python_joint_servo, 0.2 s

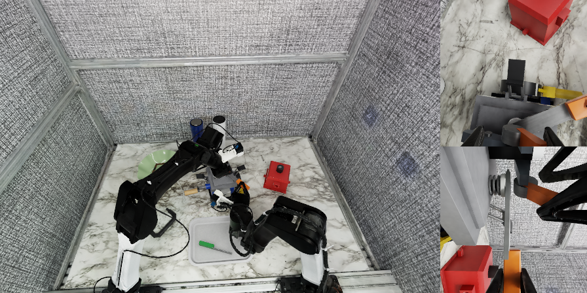R joints 53 111 32 77 65 -89, 342 -102 145, 98 -20 0, 0 1 100, 14. L joints -36 121 112 -46 15 33, 413 -48 184, 29 -53 -79, -94 -32 -14, 52. Camera -124 6 885, 68 -3 -73, -5 -100 -1
right.servo_j([0.930, 1.941, 0.562, 1.346, 1.128, -1.555])
right.gripper.move(0.014)
left.servo_j([-0.623, 2.107, 1.948, -0.806, 0.266, 0.578])
left.gripper.move(0.052)

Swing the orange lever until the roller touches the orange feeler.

right.gripper.move(0.000)
left.servo_j([-0.601, 2.137, 2.033, -0.863, 0.270, 0.591])
